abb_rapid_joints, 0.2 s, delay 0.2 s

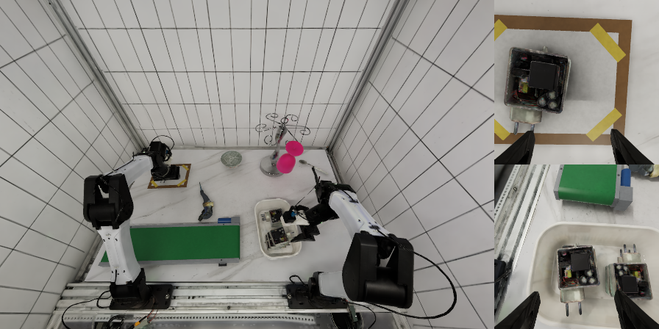R joints -7 84 55 -76 -38 -112, 196 -226 126, -12 64 -76, 98 17 -1, 78. L joints 2 125 97 -42 -1 -2, 495 325 51, 33 2 -94, 6 -100 0, 72. Camera -54 -65 800, 65 0 -76, 0 -100 0
T_ROB_R: MoveAbsJ [-7.4,83.9,55.5,-76.2,-38.1,-111.8], vmax, fine, tool0;
T_ROB_R: g_MoveTo 77.6;
T_ROB_L: MoveAbsJ [1.8,125.5,96.6,-42.3,-0.5,-2.1], vmax, fine, tool0;
T_ROB_L: g_MoveTo 71.6;

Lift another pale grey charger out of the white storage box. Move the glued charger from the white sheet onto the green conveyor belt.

T_ROB_L: MoveAbsJ [5.8,128.0,104.2,-45.5,3.3,7.8], vmax, fine, tool0;
T_ROB_L: g_MoveTo 77.2;
